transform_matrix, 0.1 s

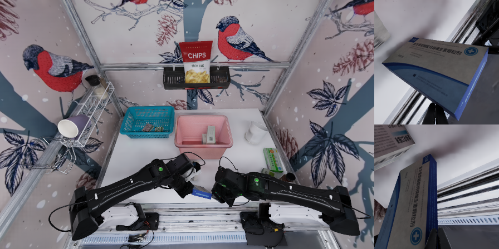R 80 -58 145, 8 48 -87, -60 -68 -43, 0. L 95 51 163, -8 -47 -88, -72 -59 37, 0. Camera -122 61 886, 65 0 -76, -1 -100 0
right matrix: 0.798 -0.596 0.084 0.080 -0.556 -0.676 0.483 -0.058 -0.231 -0.432 -0.872 0.145; gripper: 0.000
left matrix: 0.692 -0.718 -0.076 0.095 -0.661 -0.588 -0.466 0.051 0.290 0.373 -0.881 0.163; gripper: 0.000

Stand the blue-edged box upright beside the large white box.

right matrix: 0.792 -0.589 0.158 0.101 -0.560 -0.600 0.571 -0.015 -0.242 -0.541 -0.806 0.169
left matrix: 0.652 -0.757 -0.045 0.100 -0.679 -0.557 -0.478 0.073 0.336 0.343 -0.877 0.161
